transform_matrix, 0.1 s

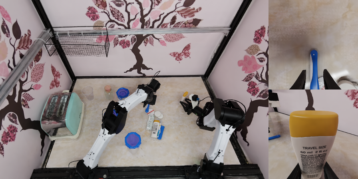R 442 -294 64, 80 59 -13, 60 -80 4, 38. L 455 -51 53, 38 -13 -91, -30 -95 1, 33. Camera -124 55 875, 64 0 -77, -2 -100 -1
right matrix: 0.079 0.601 0.795 0.442 0.103 -0.798 0.593 -0.294 0.992 0.035 -0.125 0.064; gripper: 0.038
left matrix: 0.872 -0.302 0.385 0.455 -0.271 -0.953 -0.134 -0.051 0.407 0.012 -0.913 0.053; gripper: 0.033

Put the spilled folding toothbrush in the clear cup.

right matrix: 0.097 0.596 0.797 0.442 0.094 -0.803 0.589 -0.294 0.991 0.018 -0.134 0.056; gripper: 0.026
left matrix: 0.873 -0.302 0.384 0.461 -0.269 -0.953 -0.137 -0.053 0.407 0.016 -0.913 0.046
